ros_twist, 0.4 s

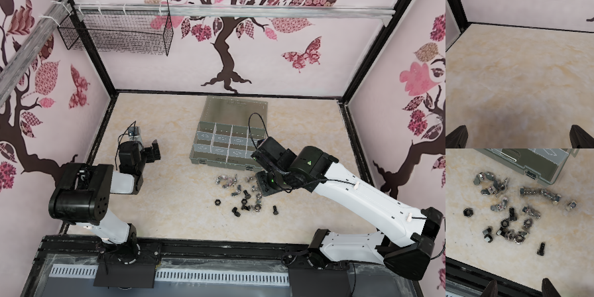R 170 -128 220, 34 14 -93, 36 -93 -1, 36. L 387 321 93, 91 10 -39, 12 -99 1, 88. Camera -161 0 897, 55 1 -83, 3 -100 0

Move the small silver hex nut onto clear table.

right_twist: {linear: {x: -0.001, y: 0.000, z: 0.001}, angular: {x: 0.01, y: 0.00, z: 0.00}}
right_gripper: {position: 0.036}
left_twist: {linear: {x: 0.000, y: 0.000, z: 0.000}, angular: {x: 0.00, y: 0.00, z: 0.00}}
left_gripper: {position: 0.088}
